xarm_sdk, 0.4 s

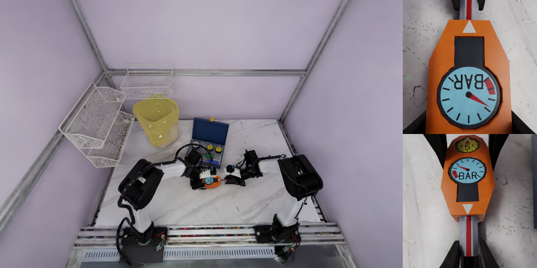R 259 -101 21, -6 80 -60, 100 3 -6, 20. L 254 30 20, -1 -51 -86, -100 -3 3, 68. Camera -128 64 901, 64 -2 -77, -2 -100 2
right.set_servo_cartesian([258.8, -101.3, 20.8, -174.0, -52.8, 86.8])
right.set_gripper_position(179)
left.set_servo_cartesian([253.9, 30.4, 20.2, 177.8, -30.5, -87.1])
left.set_gripper_position(621)

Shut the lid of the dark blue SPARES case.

right.set_servo_cartesian([259.2, -102.1, 19.7, -174.1, -52.2, 86.8])
right.set_gripper_position(406)
left.set_servo_cartesian([252.7, 30.3, 19.0, 177.7, -30.1, -87.1])
left.set_gripper_position(847)
